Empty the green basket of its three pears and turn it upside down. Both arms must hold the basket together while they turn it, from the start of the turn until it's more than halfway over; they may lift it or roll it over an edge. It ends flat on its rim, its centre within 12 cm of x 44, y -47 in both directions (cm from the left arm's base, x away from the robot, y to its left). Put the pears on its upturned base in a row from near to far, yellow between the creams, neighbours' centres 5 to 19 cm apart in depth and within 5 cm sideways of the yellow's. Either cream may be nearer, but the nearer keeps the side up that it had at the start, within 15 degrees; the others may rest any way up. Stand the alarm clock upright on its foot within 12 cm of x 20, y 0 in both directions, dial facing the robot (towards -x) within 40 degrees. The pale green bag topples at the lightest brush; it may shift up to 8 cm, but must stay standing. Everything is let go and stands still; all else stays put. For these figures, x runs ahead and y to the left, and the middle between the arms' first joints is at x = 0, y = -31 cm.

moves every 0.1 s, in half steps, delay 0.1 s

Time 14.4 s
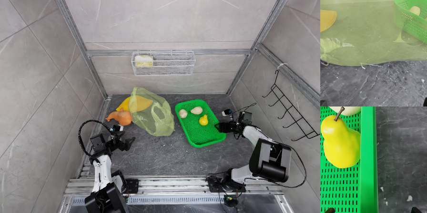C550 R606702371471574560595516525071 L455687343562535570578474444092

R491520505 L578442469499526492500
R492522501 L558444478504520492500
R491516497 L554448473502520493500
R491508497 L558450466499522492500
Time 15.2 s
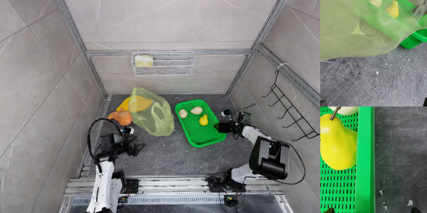C550 R605705372470573561595517527071 L473682331577537551563462433092

R497502497 L562450439497526491500
L544452456501520491500
L540452451499520492500
L539454440497522492500
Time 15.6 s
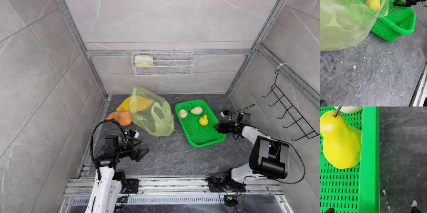C550 R605705371468573560594518528071 L480681322583538540555455430092

L549452425497526492500
L536454444502520493500
L528458440499518492500
L524458433496520493500
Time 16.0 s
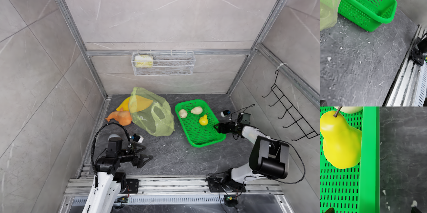C550 R605705371468573560594518528071 L486680312587540527546449427092

L529456416496526493500
L523456435499522492500
L518466435496520495500
L516474429493522498500
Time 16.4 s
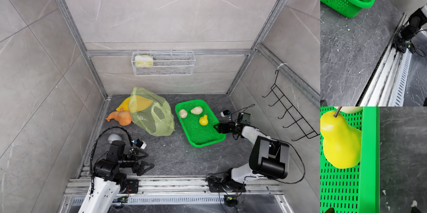C550 R605705371468573560594518528071 L489680300590543512537443427092

L519474424496524499500
L530484469503512501500
L542496519508496506500
L546498550512488504500
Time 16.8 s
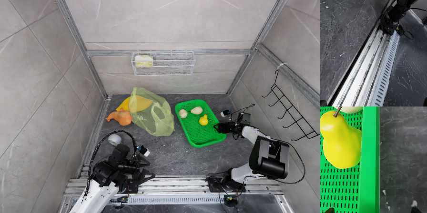C550 R605705371468573560594518528071 L492682291587549500532441426092

L559498569517478501500
L570488578523474492500
L577478571525476487500
L587466566526470477500
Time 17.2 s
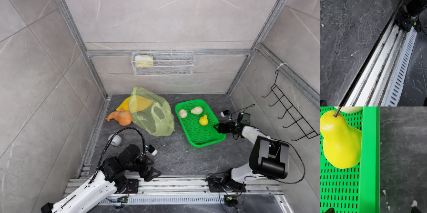C550 R605705371468573560594518528071 L499691297581559505544446428092

L596458559525466468500
L587448547524470465500
L585436539519468458500
L580426530518468452500
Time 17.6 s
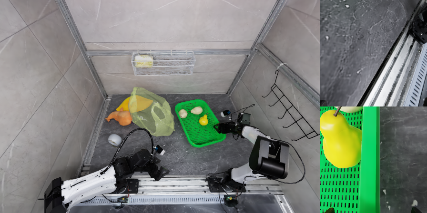C550 R604705371468573560594518528071 L509696301579558517551451430092

L576428519513472451500
L566428516509476453500
L551424519509480457500
L544422511507484458500
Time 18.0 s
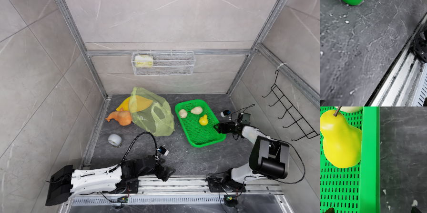C550 R604705371468573560594518528071 L516697301581552527555450433092

L539424502505488458500
L538434494503490459500
L535440492502490461500
L535440492500490462500
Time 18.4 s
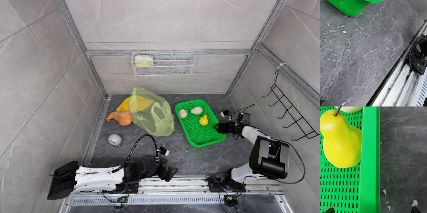C550 R604705371468573560594518528071 L519695301583546532554447435092

L536434494500490462500
L532434495501492464500
L527436497502494468500
L523440499501498470500
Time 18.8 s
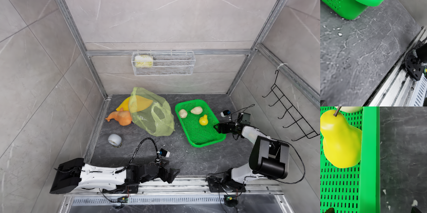C550 R604705371468573560594518528071 L521694300584541536554444437092

L520442497501500472500
L518446496500502475500
L518448496501502477500
L518448496501502477500
